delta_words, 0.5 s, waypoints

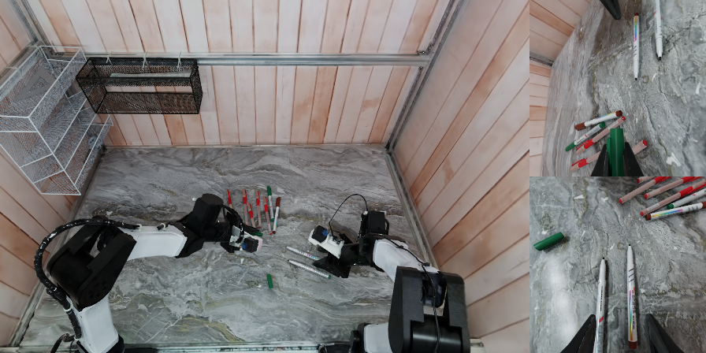R 161 825 383, -64 72 27, 40 1 92, 45. L -28 805 451, 81 52 27, -21 69 -70, 13. Camera 878, 0 77 64, 100 0 0

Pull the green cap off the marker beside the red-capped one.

R right 14 up 3 away 10 tipaway 0 open 1 L close 13
